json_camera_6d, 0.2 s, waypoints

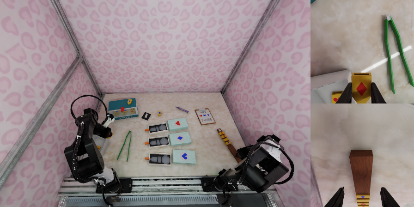R 540 320 814, -5 47 88, -96 21 -17, 52. L -307 204 857, 23 47 85, 90 24 -37, 27. Camera 893, 0 -64 -77
{"right": {"position": [0.540, 0.320, 0.814], "rotation": [0.263, 0.858, -0.442, -0.963, 0.210, -0.166], "gripper": 0.052}, "left": {"position": [-0.307, 0.204, 0.857], "rotation": [0.379, -0.848, 0.369, 0.897, 0.238, -0.373], "gripper": 0.027}}

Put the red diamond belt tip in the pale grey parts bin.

{"right": {"position": [0.539, 0.320, 0.814], "rotation": [0.265, 0.859, -0.438, -0.963, 0.211, -0.169], "gripper": 0.051}, "left": {"position": [-0.334, 0.205, 0.839], "rotation": [0.360, -0.855, 0.374, 0.907, 0.226, -0.355], "gripper": 0.000}}
